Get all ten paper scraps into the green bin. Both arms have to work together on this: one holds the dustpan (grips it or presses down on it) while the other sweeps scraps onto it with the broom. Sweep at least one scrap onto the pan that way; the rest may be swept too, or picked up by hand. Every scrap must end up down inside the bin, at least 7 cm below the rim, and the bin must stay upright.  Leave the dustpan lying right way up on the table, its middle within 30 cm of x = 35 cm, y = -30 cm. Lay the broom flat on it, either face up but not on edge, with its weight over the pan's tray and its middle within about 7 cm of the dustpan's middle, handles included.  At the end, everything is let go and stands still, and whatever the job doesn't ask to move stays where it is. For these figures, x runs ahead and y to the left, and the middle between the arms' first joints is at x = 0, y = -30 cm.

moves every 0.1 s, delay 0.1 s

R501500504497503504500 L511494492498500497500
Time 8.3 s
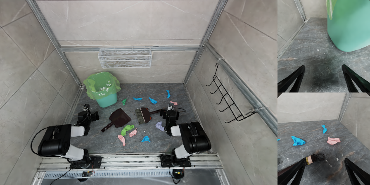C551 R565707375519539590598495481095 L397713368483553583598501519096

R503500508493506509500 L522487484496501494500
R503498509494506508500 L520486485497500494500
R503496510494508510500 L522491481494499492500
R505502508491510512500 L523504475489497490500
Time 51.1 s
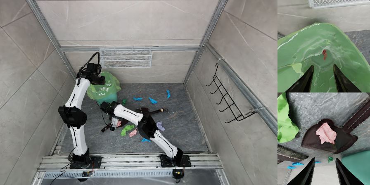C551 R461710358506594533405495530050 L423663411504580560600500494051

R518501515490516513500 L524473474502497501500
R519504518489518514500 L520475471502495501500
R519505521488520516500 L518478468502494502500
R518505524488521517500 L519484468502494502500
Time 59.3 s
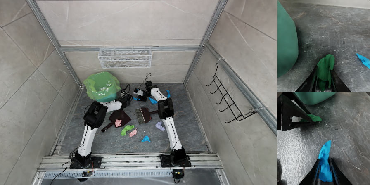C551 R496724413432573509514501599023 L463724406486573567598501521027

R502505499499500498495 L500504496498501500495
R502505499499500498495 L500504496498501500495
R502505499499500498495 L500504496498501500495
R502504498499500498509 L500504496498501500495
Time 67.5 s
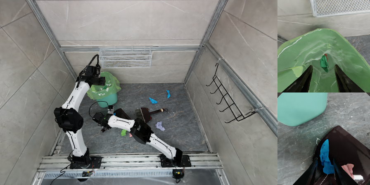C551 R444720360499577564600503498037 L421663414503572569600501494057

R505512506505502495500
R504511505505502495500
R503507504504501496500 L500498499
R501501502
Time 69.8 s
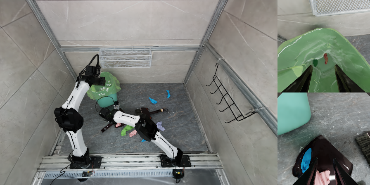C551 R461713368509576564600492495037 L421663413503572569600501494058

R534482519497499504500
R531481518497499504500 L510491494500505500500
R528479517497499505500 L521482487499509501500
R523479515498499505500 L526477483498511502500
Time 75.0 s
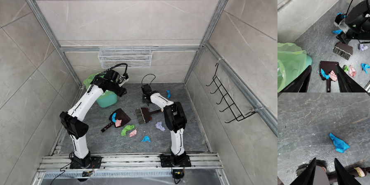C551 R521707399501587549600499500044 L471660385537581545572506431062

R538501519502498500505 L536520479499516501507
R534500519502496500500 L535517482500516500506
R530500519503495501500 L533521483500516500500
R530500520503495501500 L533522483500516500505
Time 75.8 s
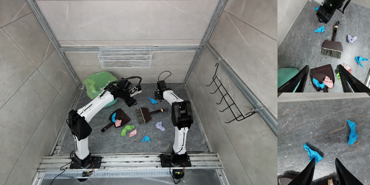C551 R548707410501586551600499499048 L492674372547584529546505412077

R530502525503495501500 L533528481499517500500
R530503526503496500500 L533528481499518500505
R530504524502496500500 L533528481498518500500
R530506524502496501500 L532528481498518500506
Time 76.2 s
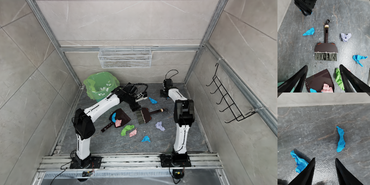C551 R560708417501585553600499500048 L502682367550584520530504405083

R530508523501496501500 L532528480498518500500
R531511521500496501500 L533525480499518499506
R530514519499496501500 L534523480499518499500
R517512512499496501500 L535520481499519498500
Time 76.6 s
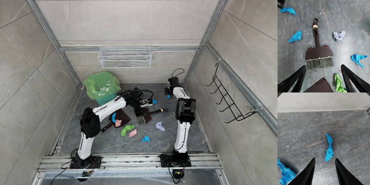C551 R572709424501583555600499500048 L511693361551585508513502401090

R504509506498497501500 L536518482499519498500
R495505502499497502500 L535518481499518498500
R491503503499497502500 L534519479499518498500
R492503503500497502500 L530520478498517499500
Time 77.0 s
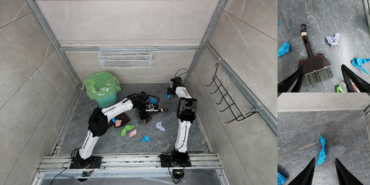C551 R578711426501584554600498500048 L522700356553585499495502400091

R492503503 L526517480497515499500
R493504503 L520514483497513499500
R495503502 L511508486497509500500
R497502501 L507507487497508501500
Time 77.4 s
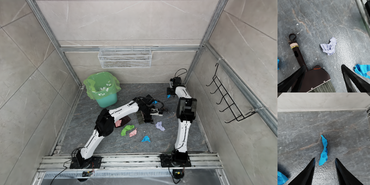C551 R576711426499584554600500502048 L531706352554584492481502402091

L507506487497507501500
L508508487496506501500
L507509486496506502500
L505509487496505502500
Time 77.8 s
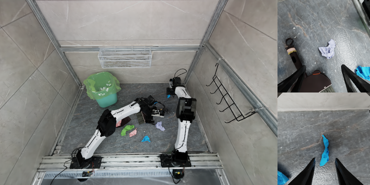C551 R575712426498584554600500503048 L534708350554583489476503403091

L505508488496505502500
L504507489496505502500
L504506489496505502500
L501506489496504502500
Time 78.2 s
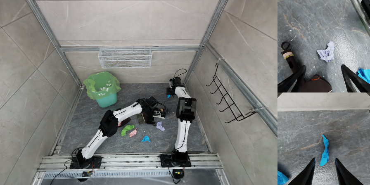C551 R575712426498584554600500503048 L537710349554583487472503404091

L499504489496503502500
L498503491496502502500
L498503492496502502500
L498503492496502502500
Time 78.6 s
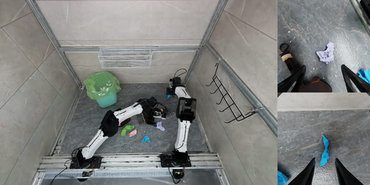C551 R575712426498584554600500503048 L537710349554583486471503404091

L498503492496501502500
L498503493496501502500
L498502494497501502500
L499501497
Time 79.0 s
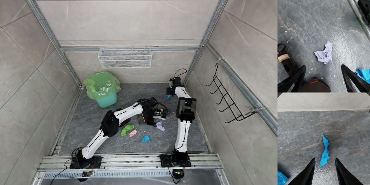C551 R575712427498584554600500503048 L537711347552584483469500405091

hold
hold
hold
hold
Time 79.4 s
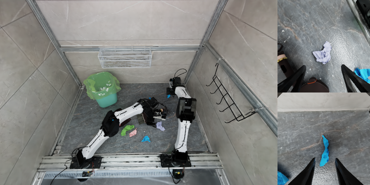C551 R576712427498584554600500503048 L537711346551584482469498405091

hold
R500503491 L504506500
R499506482 L508512499
R499505482 L512517498
R500493492503500499500 L515518498
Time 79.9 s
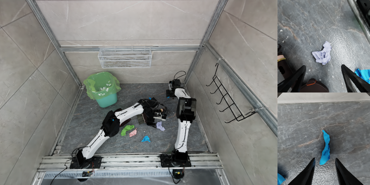C551 R575718422498586550600501503048 L537713346551584481469497405091

R501484506506500499500 L515516499
R501487509506500499500 L515514501502498498500
R501502513505500499500 L514514502502497497500
R501516517504500499500 L514515504502497497500
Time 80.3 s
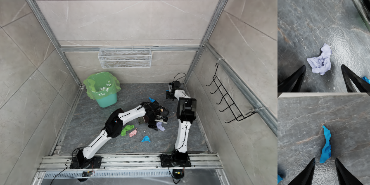C551 R575719421498586552600501503048 L541719343550584479467497406091

R500520514 L511514504502497498500
R500523509 L506516504501497500500
R499515506 L503515504501497500500
R500507506 L502512504501497500500
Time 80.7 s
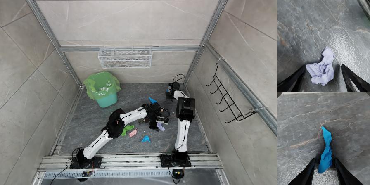C551 R575724424498585553600500503048 L544723343551584480467498406091

R499507504501500499495 L501508504502497500495
R499509501499500500495 L500507504501497500495
R499509500499500500495 L499507503501498501495
R499510499498500500495 L498507502500498502495
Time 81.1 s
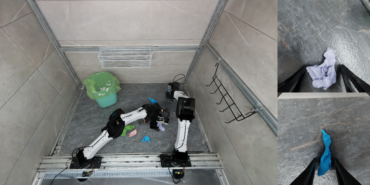C551 R575724425498583555600500503044 L545724344553583481467499406086

R499509499498500500495 L498507502500498502495
R498509499498500500495 L498507502500498502495
R498507499499500500495 L498506502500498502495
R499506499499500500495 L497507502500498502495
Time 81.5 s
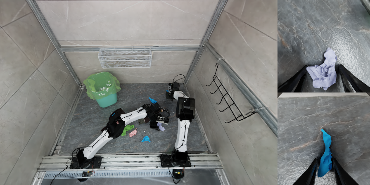C551 R575724425498583555600500503037 L545724344553583481467499405079

R500506498498500500495 L497506501500498502495
R500506498498500500495 L497506501500498502495
R500506497498500500495 L497506500500499502495
R500505497498501500495 L496506499500499502495
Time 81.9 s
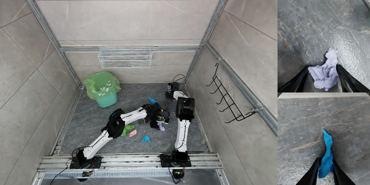C551 R575724426498583556600500504029 L545724345554583483469500405071

R501506497498501500495 L495506498499500502495
R501505497498501500495 L495506498499500503495
R502505497498501500495 L495506498500500503495
R502505496498501500495 L495506498500500503495
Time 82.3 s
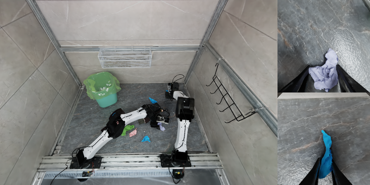C551 R574724426497583556600500504022 L545724345554582483469501405064

R502505496498501499495 L494506498500500503495
R502505496498501499495 L494506498500500503495
R502505496498501500495 L494506498500500503495
R502505496498501500495 L494506498500500504495
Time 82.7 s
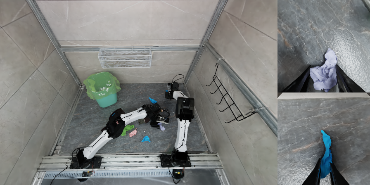C551 R574724426497583556600500504017 L546724345555582483469501405058

R502505496498501500495 L494506499500500504495
R502505496498500499495 L494505498500500504495
R502505496498500499495 L494505498500501504495
R502505496498500499509 L494505498500501504495
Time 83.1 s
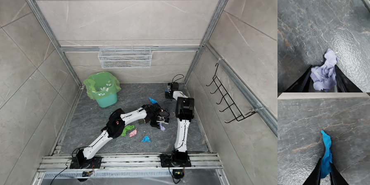C551 R574724426497583556600501504016 L546724345555582483470501405053

R502505496 L494505498499501503495
R502505496 L495505498499500503495
R501498496 L496499498499501502509
R502492496 L496493499
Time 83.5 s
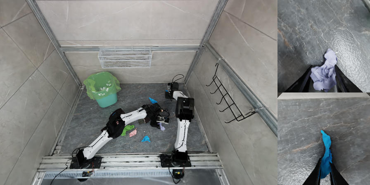C551 R574724426497583556600501504016 L545724345555582483470501405053

R497479494 L491481501
R492465492 L489469503
R480453487 L481459508
R471441484 L474448511501500497500
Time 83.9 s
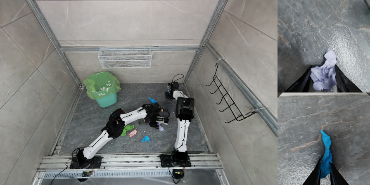C551 R574724424500585552600499502016 L542724344549585481469497405053

R471442492504499502500 L480450512501500495500
R478445502509498502500 L493451514504500491500
R488450511511499503500 L508455511505501488500
R494453513512499503500 L513458507505502488500
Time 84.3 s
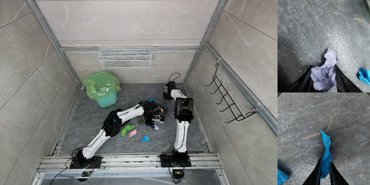C551 R568722417501590544600498503016 L532722345543588479471491405053

R495452516513499503500 L515457507505502487500
R495451518514499502500 L516457508505502486500
R495452517514499502500 L516458508505501487500
R496458516513499502500 L515463506504501488500
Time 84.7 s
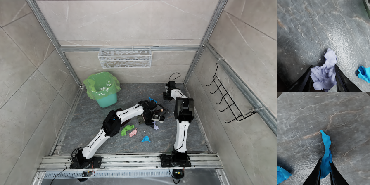C551 R568718417501589546600498502016 L533717346545587480470494405053

R496470514510499502500 L512475504503501491500
R497485509506499501500 L508489502501501495500
R498498505 L503501500
R499503501 L501505500
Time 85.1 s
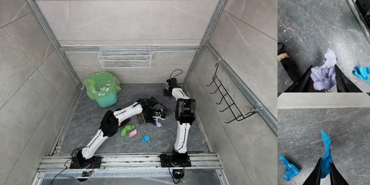C551 R567709421499584554600499503016 L536710347552584483469500405053

R500503500 L499507500
R500503500 L499507500
R500504499 L499507500
R501503499 L499507500
R500503499 L499507499
R500504499 L499508499
R500503499 L499508499
R501503499 L498508500
R500503499 L499506500
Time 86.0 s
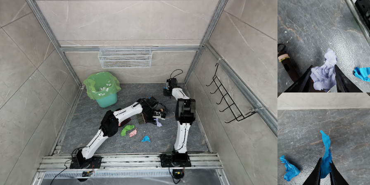C551 R567709421499584555600499503016 L536710347552583482469500405053

R500503499 L499503500
R500503499
R501503499
R500503499
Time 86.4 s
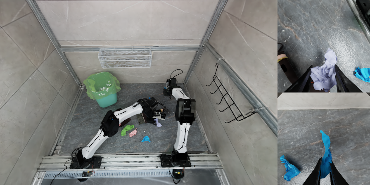C551 R567709421499584555600499503016 L536711347552584482469499405053

R492503494499497500500 L489491506501496500500
R484503489499495500500 L478483513501493499500
R478502485499493500500 L468475519502489499500
R468495481500490500500 L466460527504487496500
R462485482503488500500 L468450531507486494500
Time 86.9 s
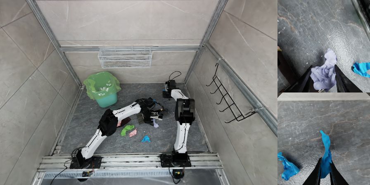C551 R564714417497586551600500506016 L529713348550585482473495404053

R471480489505490500500 L480458523507489495500
R471481489505490500500 L480466519506490496500
R470485486504490500500 L477472518504489498500
R464489479502489500500 L470472518503488499500
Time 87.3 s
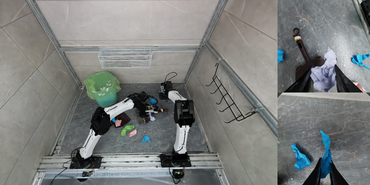C551 R555712412493585551599500515016 L522702355555583490483500401053

R458489478502487501500 L467466522505487498500
R460487480503487501500 L464461525505485497500
R465488482503488501500 L463461524506485497500
R474489486503491501500 L470466520505487498500
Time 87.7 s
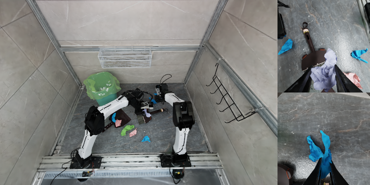C551 R543712405487586550596500526016 L512696361556583498494501400053

R475490487503492501500 L470468519505487498500
R476490486503492501500 L468469518504487499500
R473490484503491500500 L463467518504485499500
R472490484503490501500 L460465519504484499500
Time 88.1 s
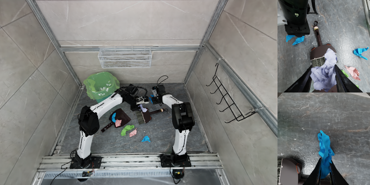C551 R535712400482585549594500534016 L502687368557582508507505400053

R472490484503490501500 L459464518504484499500
R473490484502491501500 L460466517503484499500
R473491484502491501500 L459468516503484500500
R473491484502491501500 L459468516503484500500
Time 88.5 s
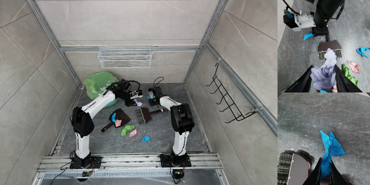C551 R527711396478585548591500541016 L493680374557580517519507402053

R474492483502491501500 L460465516504484500500
R471492481502490501500 L460462518505483499500
R468491479502489501500 L461458519506483498500
R473491483502491501500 L468463514505486498500
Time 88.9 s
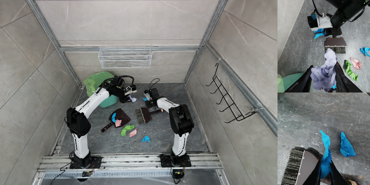C551 R518711389474585546587500550016 L480673380553580527534508406052

R472491482502490501500 L469464513505487498500
R470491480501489501500 L469466513505487499500
R465492476501487501500 L465465515505486499500
R462491473501486501500 L462463517506485499500
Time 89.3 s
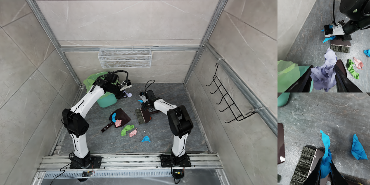C551 R510711385470585544582500557016 L473667385551579533543510410052

R462492472501486501500 L461465517505485499500
R464493473501487500500 L461468517505485499500
R464494473500487500500 L461471517504485500500
R464495474500488500500 L461476518504485500500
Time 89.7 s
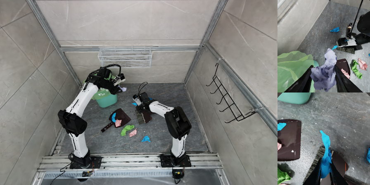C551 R497710377464584540573500568016 L462659391548577543554513417052

R464497474500488501500 L461482519503486500500
R464498475500489501500 L461490521502486500500
R463501477500489501500 L461495522501486500500
R462503478500490501500 L460497523501487500500
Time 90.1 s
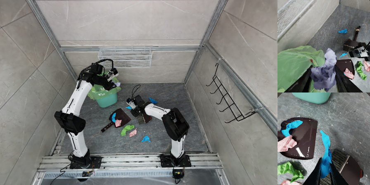C551 R486710369459584535564500576016 L450652396543575551564515424052

R462507481500491501500 L461499522502488500500
R462510481500491500500 L460500522502488500500
R463515483500491500500 L461505521502489500500
R465517484500492501500 L463507523503489500500
